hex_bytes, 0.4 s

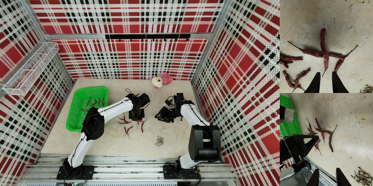R 117 751 418, -69 71 13, 70 70 -14, 26. L -18 822 446, 7 100 6, 100 -7 5, 19. Camera 878, 0 77 64, 100 0 0

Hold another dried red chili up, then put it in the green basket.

8057FC803800800800B217FC7F27FA800800800C75
